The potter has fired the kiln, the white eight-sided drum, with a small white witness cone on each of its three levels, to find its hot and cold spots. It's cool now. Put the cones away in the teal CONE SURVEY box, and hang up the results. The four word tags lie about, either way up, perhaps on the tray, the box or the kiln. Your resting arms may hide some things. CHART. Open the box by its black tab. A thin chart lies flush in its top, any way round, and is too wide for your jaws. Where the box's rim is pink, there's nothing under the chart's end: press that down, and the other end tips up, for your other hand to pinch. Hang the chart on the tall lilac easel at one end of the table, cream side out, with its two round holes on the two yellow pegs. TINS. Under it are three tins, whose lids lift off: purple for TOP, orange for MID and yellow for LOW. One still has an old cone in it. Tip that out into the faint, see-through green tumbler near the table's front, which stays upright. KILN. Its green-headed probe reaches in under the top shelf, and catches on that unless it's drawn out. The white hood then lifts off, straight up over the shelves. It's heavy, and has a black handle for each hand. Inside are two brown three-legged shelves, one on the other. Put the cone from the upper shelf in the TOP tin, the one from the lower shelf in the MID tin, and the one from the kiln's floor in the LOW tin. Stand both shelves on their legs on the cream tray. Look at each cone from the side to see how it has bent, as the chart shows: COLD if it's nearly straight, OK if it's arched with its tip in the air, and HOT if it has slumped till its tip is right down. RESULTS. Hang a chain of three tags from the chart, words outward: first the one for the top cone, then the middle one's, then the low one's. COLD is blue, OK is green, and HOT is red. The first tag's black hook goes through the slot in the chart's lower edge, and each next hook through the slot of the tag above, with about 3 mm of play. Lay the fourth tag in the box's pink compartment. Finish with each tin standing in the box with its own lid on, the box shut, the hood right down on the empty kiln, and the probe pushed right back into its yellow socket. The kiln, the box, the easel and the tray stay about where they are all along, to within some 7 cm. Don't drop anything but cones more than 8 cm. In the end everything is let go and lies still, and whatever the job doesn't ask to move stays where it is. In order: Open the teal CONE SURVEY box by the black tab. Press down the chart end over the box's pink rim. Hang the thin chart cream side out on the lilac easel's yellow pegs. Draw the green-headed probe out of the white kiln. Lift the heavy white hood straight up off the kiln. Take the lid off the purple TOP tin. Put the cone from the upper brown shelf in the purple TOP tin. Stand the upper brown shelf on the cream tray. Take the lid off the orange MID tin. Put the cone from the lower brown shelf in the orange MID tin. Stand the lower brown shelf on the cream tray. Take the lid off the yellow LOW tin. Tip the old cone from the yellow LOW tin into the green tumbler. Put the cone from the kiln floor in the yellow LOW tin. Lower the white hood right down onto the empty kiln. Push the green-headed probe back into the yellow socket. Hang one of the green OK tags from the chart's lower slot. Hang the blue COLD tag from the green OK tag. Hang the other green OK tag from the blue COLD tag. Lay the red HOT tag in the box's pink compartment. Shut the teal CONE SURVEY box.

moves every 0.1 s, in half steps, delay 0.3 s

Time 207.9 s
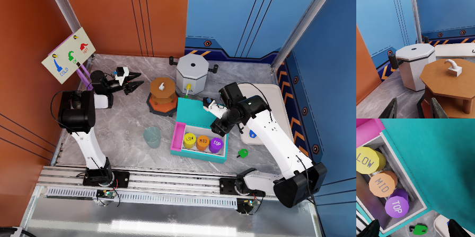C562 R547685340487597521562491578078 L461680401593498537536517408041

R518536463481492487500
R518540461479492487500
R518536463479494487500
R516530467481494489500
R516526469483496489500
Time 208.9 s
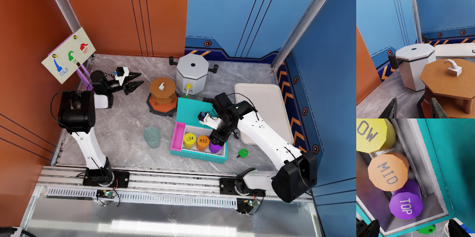C562 R548698334494600507553497585078 L461680401593498537536517408041

R518508471487498491500
R518506473488500493500
R516504473488500493500
R518504473488500493500
R518504471487500491500
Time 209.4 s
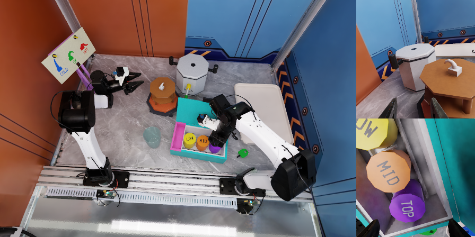C562 R548700333495600505552498586078 L461680401593498537536517408041

R518504473488500493500
R515504477490500493500
R511502483494500494500
R506500492
R502500496
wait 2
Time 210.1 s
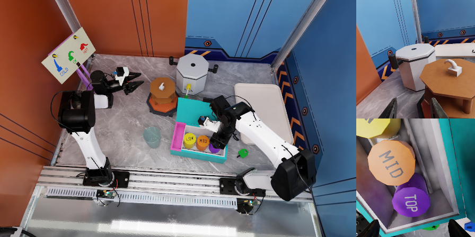C562 R550701330499600501551500586078 L461680401593498537536517408041

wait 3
R494516506502500504500
R490530509504502504500
R489536511506502504500
R489532513506500504500
R491526513504500504500
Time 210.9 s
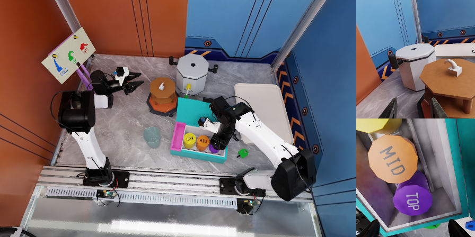C562 R551703329500600500551501586078 L461680401593498537536517408041

R493522510
R494520506
R496514506
R496514504
R496514504500502500500
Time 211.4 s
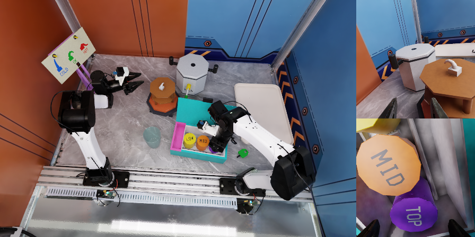C562 R550708329499600500551500586078 L461680401593498537536517408041

R498516504
R498512504
R498508504
R496502506
R496502506
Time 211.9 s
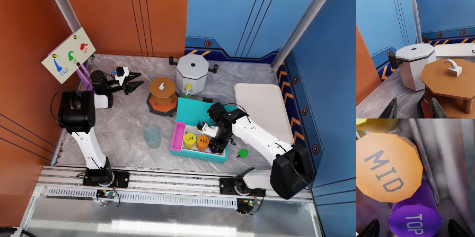C562 R550711329499600500551501586078 L461680401593498537536517408041

R496502504
R496500504
hold
hold
hold
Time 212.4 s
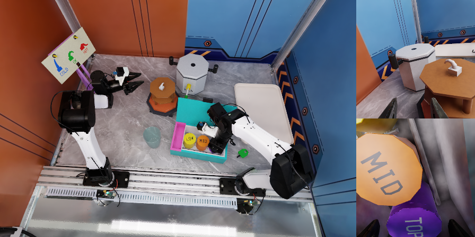C562 R550711329499600500552500586078 L461680401593498537536517408041

hold
R500498502500498500495
R500498502500498500495
R500498502500498500494
R500498502500500502494
R500498502502500502494
R500498502502500500494
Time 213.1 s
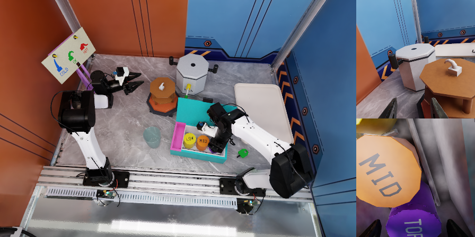C562 R550711329499600500552500586073 L461680401593498537536517408041

R498498500502498500494
R500498502500500500494
R500498500500500502494
R500498502500500502494
R500498500502498500494
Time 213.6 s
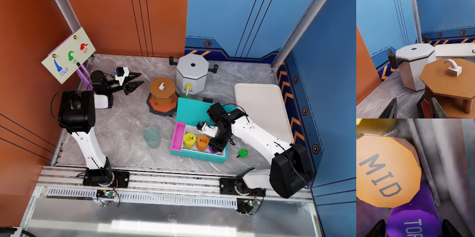C562 R550711329499600500552500586061 L461680401593498537536517408041

R498498500500498500494
R498498500500500500495
R500498502500500500495
R500498502500500500507
hold
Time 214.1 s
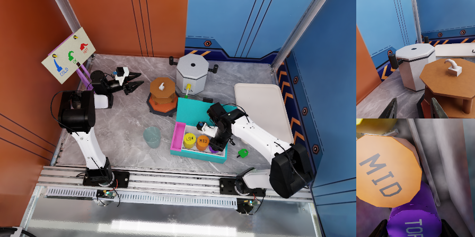C562 R550711329499600500551500586058 L461680401593498537536517408041

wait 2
R502490498
R504482494498500498500
R505466490
R507450488496500498500
R505442490
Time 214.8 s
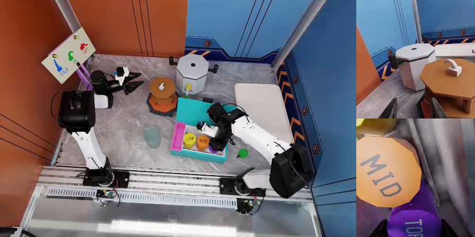C562 R550710330499600500551500586058 L461680401593498537536517408041

R506438492498500498500
R504442494498500500500
R504442494500500500500
R504460492
R503480490
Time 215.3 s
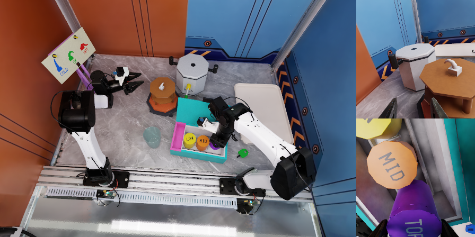C562 R549700331499600501551500586058 L461680401593498537536517408041

R507494488
R505498490
R504498494
R502498496
R502498496
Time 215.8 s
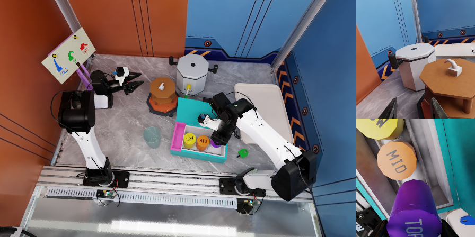C562 R549695330499600501551500586058 L461680401593498537536517408041

hold
hold
hold
hold
hold
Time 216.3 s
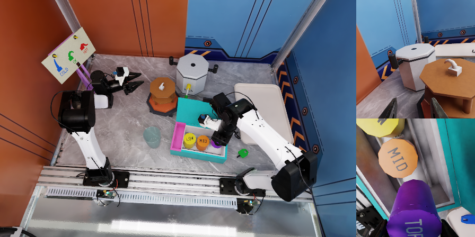C562 R550695330499600501551500586058 L461680401593498537536517408041

R496518506502502502500
R495534512504502502500
R497534510
R496538506
R498538504
R500542502
R500530502
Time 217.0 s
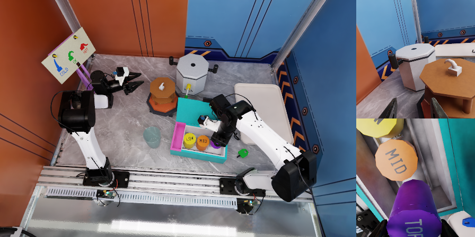C562 R549699330498600502551499586058 L461680401593498537536517408041

R498524504500502500500
R498524502
R502530498
R504532494496500498500
R504532496
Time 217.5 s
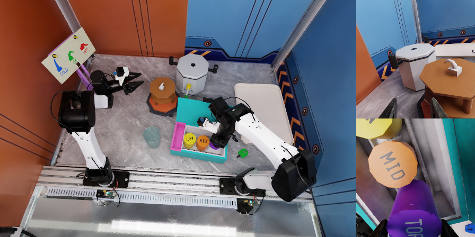C562 R549702331498600503551499586058 L461680401593498537536517408041

R502528496
R500524498
R500518498
R500516498
R502516498
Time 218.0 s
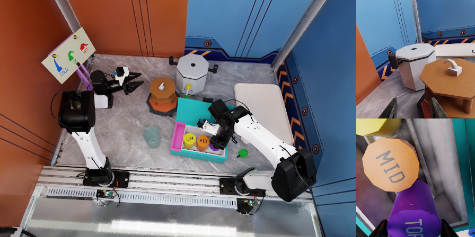C562 R550705330498600502551499586058 L461680401593498537536517408041

R502514496
R502512496
R500508498
R500504500
hold
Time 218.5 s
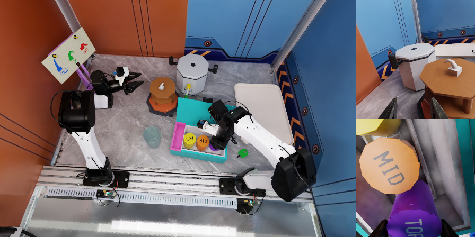C562 R550707330498600502551499586058 L461680401593498537536517408041

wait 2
R498506500
R498512502
R498510502
R498512504
R498512504
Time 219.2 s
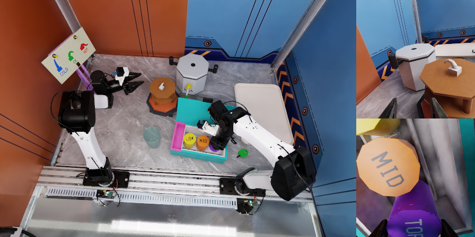C562 R550708330499600501551500586058 L461680401593498537536517408041

R500516500
R502518498
R500512500
R498504502
hold
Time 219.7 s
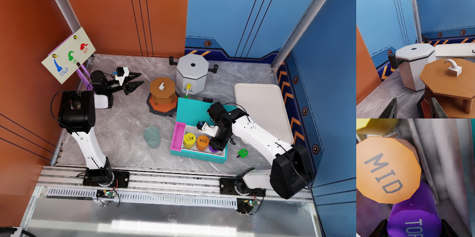C562 R550711329499600500551500586058 L461680401593498537536517408041

hold
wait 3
R498500502500500500521
R498500502500500500521
R500500500500500500513
hold
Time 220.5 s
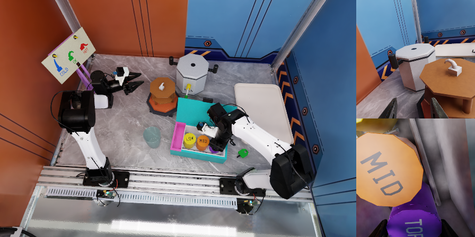C562 R550711329499600501551500586065 L461680401593498537536517408041

hold
R502500496
R502500496
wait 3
R504484496498502498500
R505466490496502498500
R502448498
R494434508504500502500
R494448508506500504500
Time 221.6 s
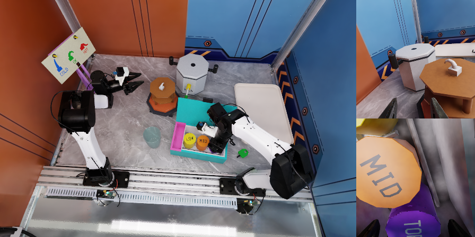C562 R550710329500600499551501586078 L461680401593498537536517408041

R498468502
R502482498
R498486502
R496486506
R496486506
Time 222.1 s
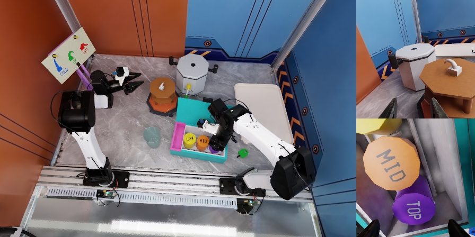C562 R550705329500600499551501586078 L461680401593498537536517408041

R496486506
R496488506
R498494504
hold
hold
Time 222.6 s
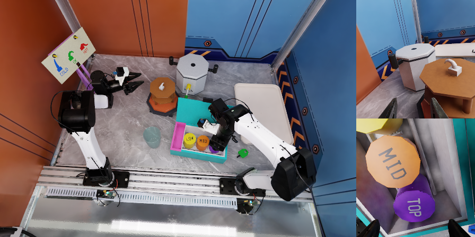C562 R550703330499600501551500586078 L461680401593498537536517408041

hold
R496514504
R496524506502500502500
R496530506
R498530502
R500532498
R502532496
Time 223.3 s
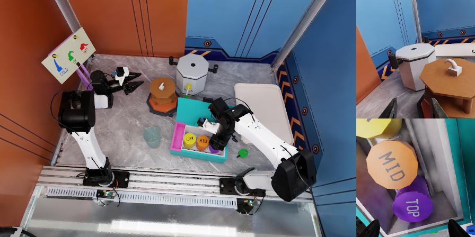C562 R549704331498600503551499586078 L461680401593498537536517408041

R504536494
R504532494496500496500
R502532494
R504532492494500496500
R506530492494502496500
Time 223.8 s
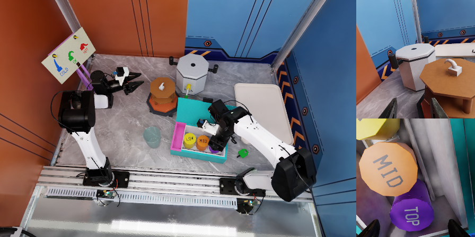C562 R549707331497600503551499586078 L461680401593498537536517408041

R506526492494502496500
R506522494
R506520494
R506520492
R504520492
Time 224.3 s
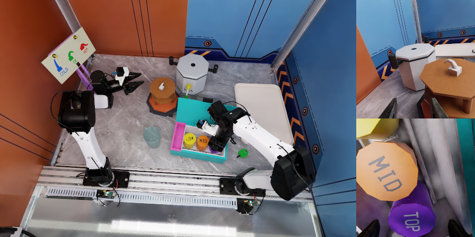C562 R549708330498600503551499586078 L461680401593498537536517408041

R504516494
R502508498
hold
hold
hold
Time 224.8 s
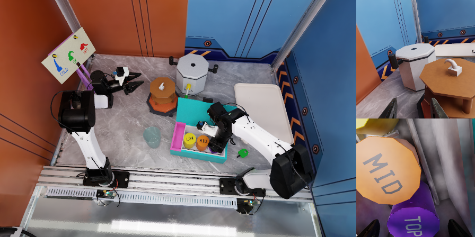C562 R550711330499600500551500586078 L461680401593498537536517408041

hold
R502500498500498500495
R502500498500498500495
R502500500500498500494
R500498500502500500494
R500498500502498500494
R500498500502498500494
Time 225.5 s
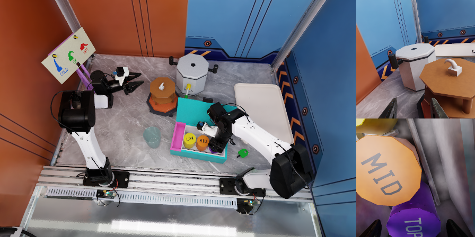C562 R550711329499600500552500586073 L461680401593498537536517408041

R500498502502500500494
R500498502502500500494
R500498502502500500494
R500498502502500500494
R500498502500500500494
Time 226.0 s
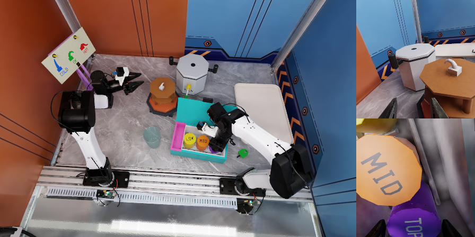C562 R550711329499600500552500586062 L461680401593498537536517408041

R500500500500500500494
R500500500500500500495
R500500500500500500495
R500500500500500500507
hold
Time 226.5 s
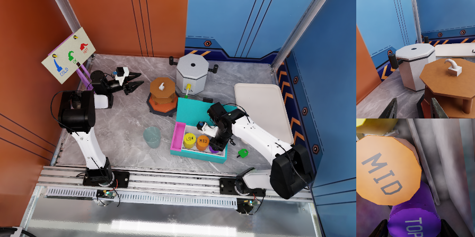C562 R550711329499600500552500586058 L461680401593498537536517408041

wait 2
R502492496498500500500
R504484492496500498500
R506464492
R506446492496500498500
R502432498
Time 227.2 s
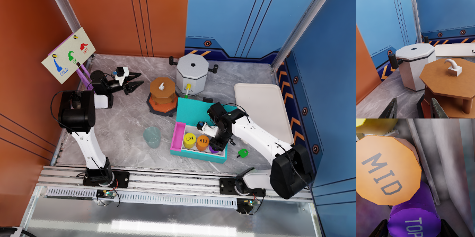C562 R550710329499600500552501586058 L461680401593498537536517408041

R500430500500500500500
R500432500500498500500
R498432502502500500500
R500450500
R502470498
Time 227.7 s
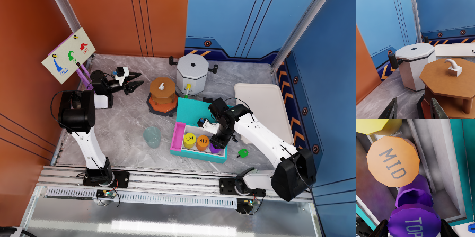C562 R550699330499600501552500586058 L461680401593498537536517408041

R504486496
R502490498
R500490500
R498490502
R498490504
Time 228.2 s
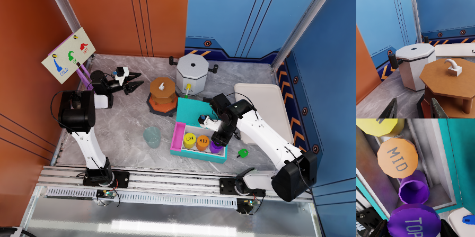C562 R550696329499600500552500586058 L461680401593498537536517408041

R498492504
R498496502
hold
hold
R521494485498498500500
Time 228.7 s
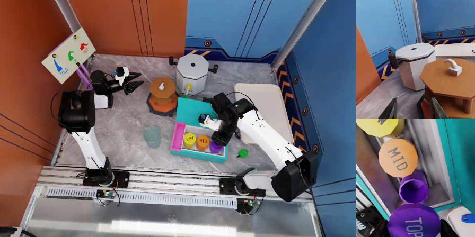C562 R550695330499600501552500586058 L461680401593498537536517408041

R536490472498496500500
R548488463496494500500
R544496463494494498500
R540506464492494496500
R532512468492494496500
